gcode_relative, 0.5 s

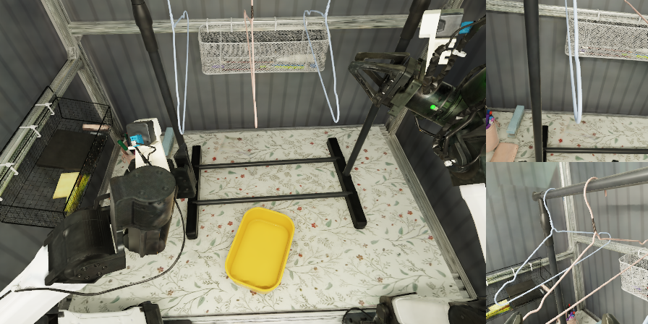R 286 -149 606, 55 81 21, 84 -52 -18, 45. L 220 183 483, 99 -3 -14, -1 -100 8, 46. Camera -133 51 871, 64 0 -77, -3 -100 -3

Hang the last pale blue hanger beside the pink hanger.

T1 G91 G1 X0.0 Y0.0 Z0.0 A0.0 B0.0 C0.0 S46.3
T2 G91 G1 X-6.7 Y16.1 Z5.8 A-1.5 B-1.3 C-0.7 S46.0
